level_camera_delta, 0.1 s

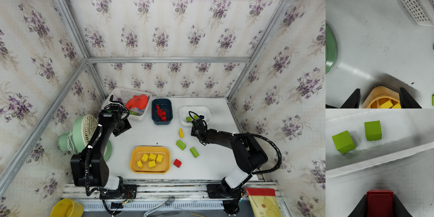R 265 846 505, 15 75 64, 98 0 -22, 31. L -234 724 429, 0 97 26, 84 -15 53, 52. Camera 889, 1 77 64, 100 -1 0

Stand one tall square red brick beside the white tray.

R507503499503503500469 L500500500500500500499
